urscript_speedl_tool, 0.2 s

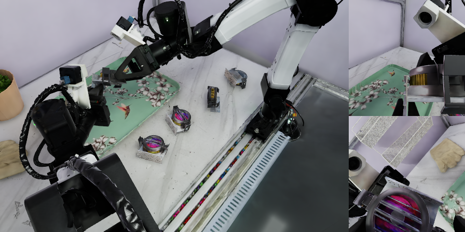R -132 411 494, -81 17 -55, -31 68 67, 92. L -178 423 462, 15 3 99, 99 -6 -15, 2. Camera 648, 1 75 66, 100 -1 0

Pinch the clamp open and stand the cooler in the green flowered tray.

speedl(in_tool([0.001, 0.002, 0.000, 0.01, -0.01, 0.01]), a=5) # right
rq_move(19) # right
speedl(in_tool([0.000, 0.000, 0.000, 0.00, 0.00, 0.00]), a=5) # left
rq_move(255) # left
